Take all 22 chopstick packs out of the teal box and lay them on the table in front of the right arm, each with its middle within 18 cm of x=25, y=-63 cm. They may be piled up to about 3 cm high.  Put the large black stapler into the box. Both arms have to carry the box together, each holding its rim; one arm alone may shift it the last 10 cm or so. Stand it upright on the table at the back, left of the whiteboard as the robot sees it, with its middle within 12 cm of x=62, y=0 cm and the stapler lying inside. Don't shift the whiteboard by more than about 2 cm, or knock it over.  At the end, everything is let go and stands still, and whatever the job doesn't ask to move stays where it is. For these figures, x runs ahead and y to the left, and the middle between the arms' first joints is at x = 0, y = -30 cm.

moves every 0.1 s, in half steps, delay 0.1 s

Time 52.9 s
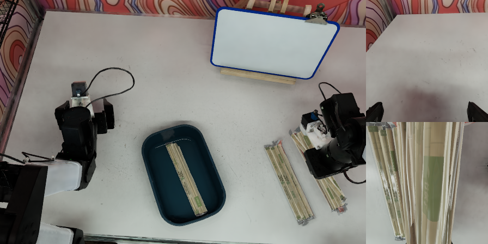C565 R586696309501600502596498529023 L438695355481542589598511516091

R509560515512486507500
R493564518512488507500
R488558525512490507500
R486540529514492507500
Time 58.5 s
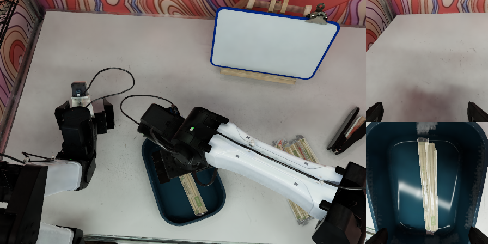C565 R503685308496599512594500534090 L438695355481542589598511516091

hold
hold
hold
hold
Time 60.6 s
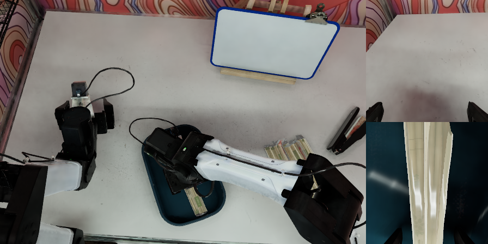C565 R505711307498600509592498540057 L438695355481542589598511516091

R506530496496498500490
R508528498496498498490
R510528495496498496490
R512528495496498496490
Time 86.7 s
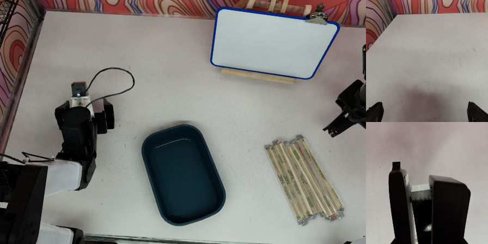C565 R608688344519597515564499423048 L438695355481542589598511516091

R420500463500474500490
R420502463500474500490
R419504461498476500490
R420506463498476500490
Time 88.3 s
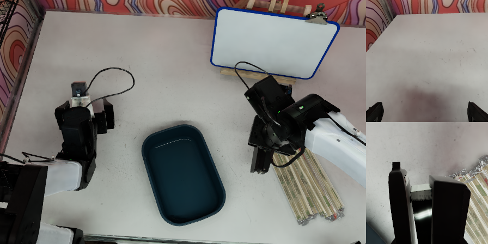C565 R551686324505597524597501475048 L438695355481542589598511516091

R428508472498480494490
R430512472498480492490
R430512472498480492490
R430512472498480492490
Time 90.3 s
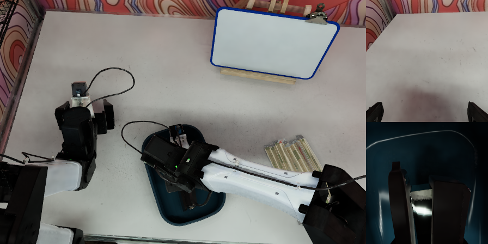C565 R503705308494597524597501523048 L438695354481543588598511515091

R506536500500498496525 L534478468483498491493
R512506497502500494518 L532482464479494489492
R518480493502500492500 L532490460475492490495
R520452493503502492500 L533498454471492490492
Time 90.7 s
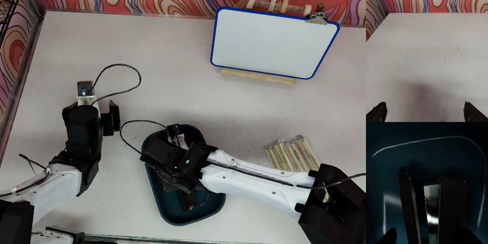C565 R501705309491596525597503524071 L445689351486547587599507512083

R518424495508502496500 L533502450467492490495
R530410494518504501500 L535502444467492488492
R546410491524506503500 L538502440465490488494
R565442486532510504491 L544506433463490486489
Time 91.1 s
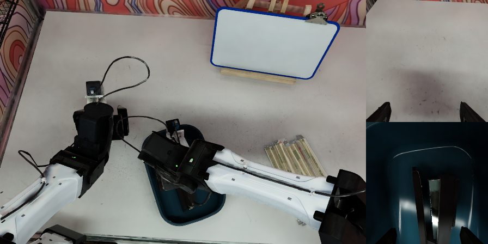C565 R500694308487595530597505525071 L454687345490558581599502511073

R579478483536512502491 L548510429461490486492
R583510485538514504489 L547514425461488486489
R572514494541516508494 L543516423461488486493
R546508505533514510500 L522514442469486492500
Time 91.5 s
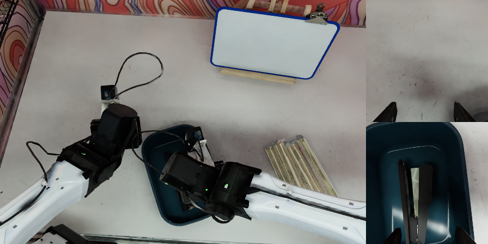C565 R511688303485589544597504523059 L465687336496571571599496509060

R537500510535514512493 L517516449472486494492
R535500510533514512493 L517516453474488494492
R544506501533512510500 L523514454476492493495
R538504504527512508500 L522510463480494493500
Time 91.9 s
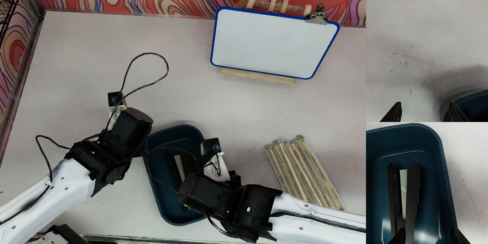C565 R517689301482581556597507521052 L470688329498579562599493513051

R532502506525512508493 L516510469482494495494
R531502508522512507493 L514508473484494497494
R532508504520510505500 L512506475486496497500
R532508502520510503500 L513504477486496497500
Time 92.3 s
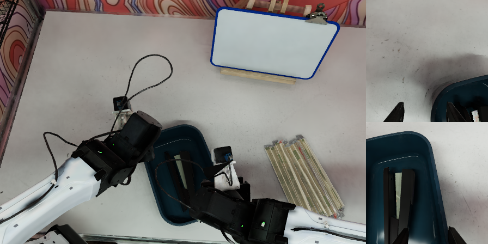C565 R521689301480574564598510520045 L474689325499583557598490515046

R532508502518510503500 L509504479488496497500
R532508502518510503500 L511504479488496499500
R532508504518510503500 L511504479488498499500
R528506504514508501500 L507504484490498499500
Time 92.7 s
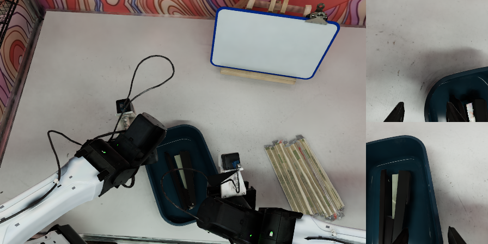C565 R523689300479569569598511519045 L476689323501585553598489516046

R522506507510508501500 L501502488492496500500
R518506507508506500500 L497502490494496500500
R518510505506506498500 L498500492494498502500
R520512505506506496500 L498500494
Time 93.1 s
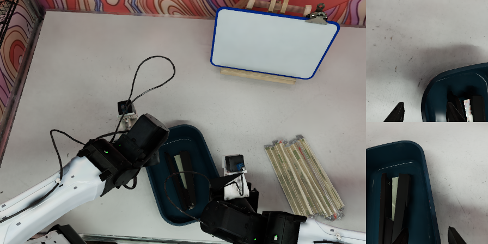C565 R524688300477566572597513519045 L477689322502586552598488517046

R520514505506506496500 L498500494
R516510503504506496500 L498500494
R510506503 L498502494
R504500502 L498502496
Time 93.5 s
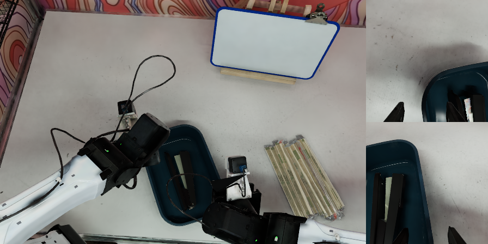C565 R526689300480565573598511517045 L477689322501586550598489517046

hold
hold
hold
hold
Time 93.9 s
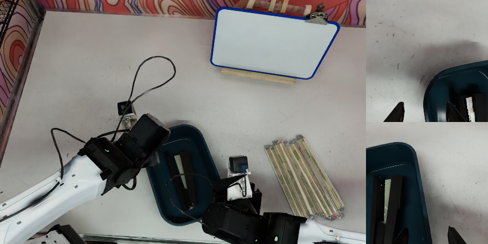C565 R526689301481564574598511516045 L476690321500587550598490518046

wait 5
R498520500 L506516506
R494536500 L510534507
R494552500 L510550507
R492558500 L506562502
R488546503 L500560498
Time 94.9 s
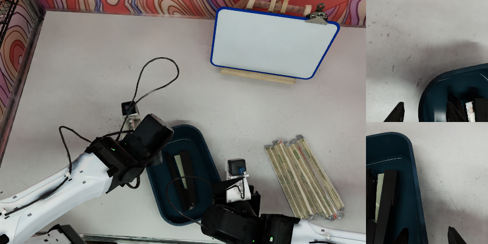C565 R527695300483566573598508516045 L478694322500587549598490517046

R484536503502500508500 L500552498
R482518505502500508460 L502532502504500498460
R492514500500500504460 L502520500504500498460
R502516498498498496476 L500510500502500498475
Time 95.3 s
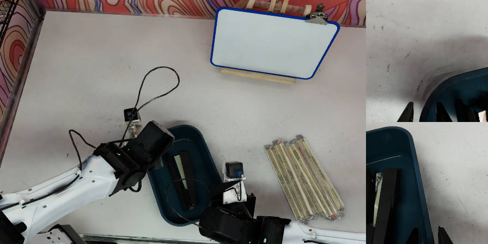C565 R525699302481563575598514513019 L478700322500587549598491517018

R499520490495490490488 L502510500502500496490
R499520488495488488488 L502510500502500496490
R497520488495488488488 L502510500502500496490
R497508490495488488490 L502498500
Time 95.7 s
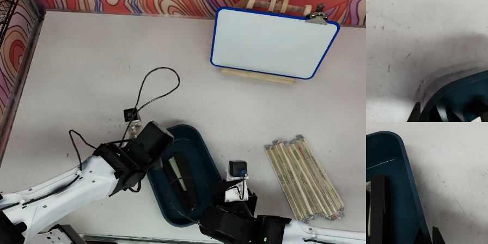C565 R526698302482562576598516511012 L477700322500587549598491517010

R499498490495490488490 L502486500
R499480490495490488490 L502470500
R497462490495490490490 L502452500
R496450492497490490490 L502440502
R494444496500492492490 L498434508506498500491
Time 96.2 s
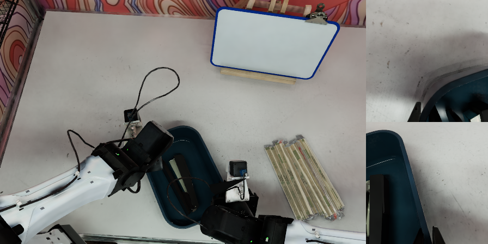C565 R526697301482564575598515512012 L478699321501588547598490516010

R494458496500492492490 L499448510508496500491
R494472496500492492490 L499464510508496500492
R492480497500492494490 L499472510508496500492
R492480497502492494490 L499474510508496500492
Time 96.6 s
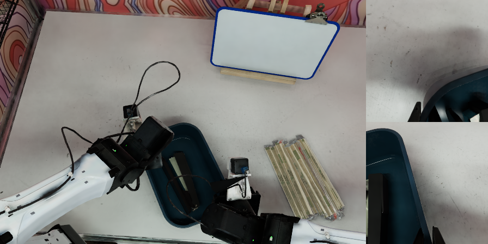C565 R527693301482565574598514512012 L478695321501589546598490516009

R490480499502492496490 L499474512510496499492
R490480499502492496490 L499472512510496499492
R492486498502492498490 L497476512510496499492
R492490498502494500490 L497480514510498501492
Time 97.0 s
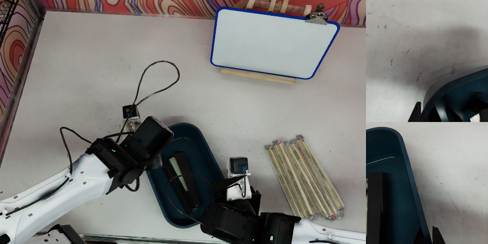C565 R527692301483565574599511513012 L478694320502589546598490516009

R492494498 L499486514508498502492
R492498498 L499492514508498502492
R492498497 L499494514506498500492
R492498497 L499496512
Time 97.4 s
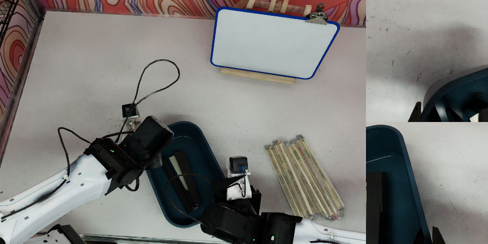C565 R527691301483565574599510514012 L478692320501588548598490516009

R490498497 L501496510
R490498497 L501496510
R492498498 L501496510
R492498498 L500498508
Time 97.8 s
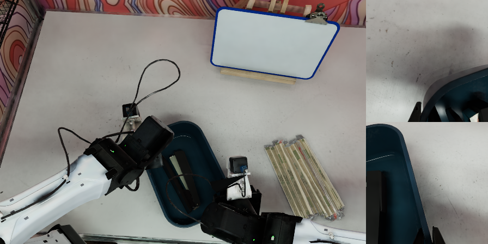C565 R527691301483564575599509514012 L478692321502588548598489516009

R492498497 L498498508
R490498497 L498498506
R490498497 L498500506
R490498497 L498500506
R490498497 L498500504
R490498497 L496500504
R490498497 L496500504
R490498497 L496500504
R490498497 L496500504
R490498497 L496500504
R490498497 L496500504
R479498523 L486500527502496500492
R471496548498496504490 L475500552502494500492
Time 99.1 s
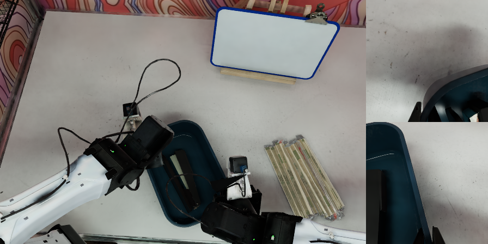C565 R527691302484564575599509514012 L479692321502587549598489515009

R460496571498494504490 L464500572500492500492
R457500579496494506490 L463504578498492502492
R457504581496494506490 L463506580498492502492
R457504581496492506490 L461506579500492500492
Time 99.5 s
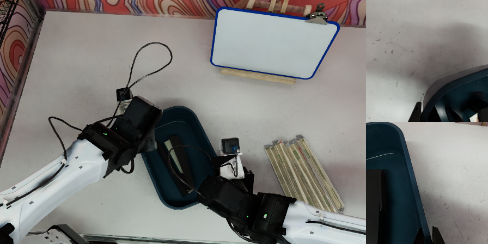C565 R523690313482564574598509516012 L474690331501587549598489517009

R457502581498492504490 L461506579500492500492
R457502581498492506490 L461506581500492500492
R457502581498494506490 L463506582500494500492
R459502579496494506490 L465506580500494498492
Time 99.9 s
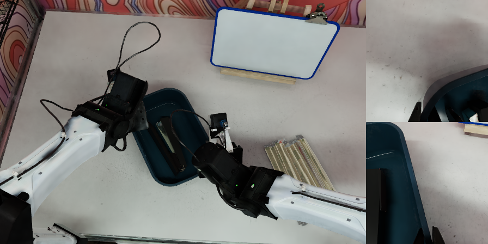C565 R518690327480564574598508519012 L468690344499587549597490520009

R459502579496494504490 L463508578500494498492
R459504579496494506490 L465508578500494498492
R459506579496494506490 L465508580500494498492
R461506579496494506490 L467510580500494498492
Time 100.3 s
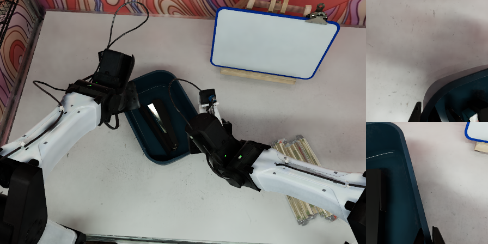C565 R512689341478564573597508522012 L462689356498587549597489523009

R461506577496494506490 L467510580500494498492
R461506575494494506490 L467510578498494498492
R460508573494494506490 L467512574498494498492
R460510573492494506490 L464516572496492498492
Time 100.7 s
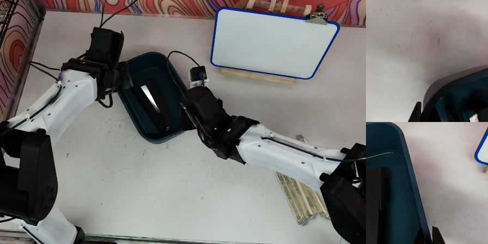C565 R507689355476563574597508525012 L457688370497586550596489525009

R460512571492494504490 L464518570496492498492
R460514569490494505490 L464520570494492496492
R460514569490494505490 L466522570494494496492
R462516566490494505490 L466522568494494496492
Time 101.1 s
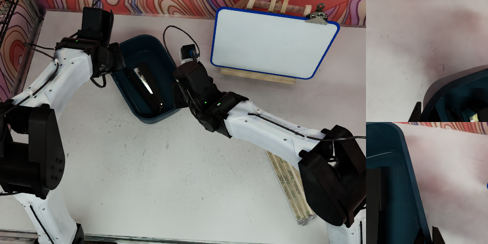C565 R501688370474563573596508527012 L451687383495586551595489528009

R464518562488494505490 L468524564494494496492
R466520558488494505490 L470526560494494496492
R467520550488494505490 L473528554492494497492
R471522544488496505490 L475530550492494497492
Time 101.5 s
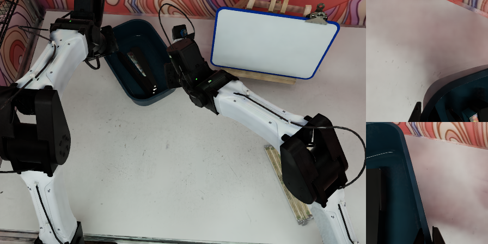C565 R496687383472562573595508530012 L445687395494585552595489530009

R474524538486496505490 L479532543492494497492
R474528534486496503490 L478536537492494495492
R477552523486496503490 L482560529492496495492
R481576515486498503490 L488586525492496495492
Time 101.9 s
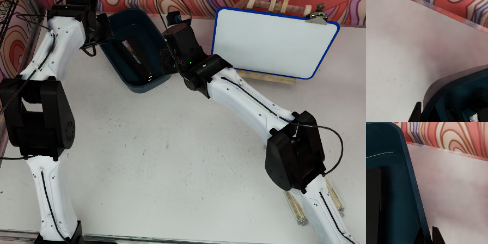C565 R492687393470562573594508532012 L441686404492585552594489532009

R488584501486498503490 L495594512492498495492
R492578497488500503490 L498588508494498494492
R494562492490500505490 L500572504496498496492
R494554492492500504490 L498562504
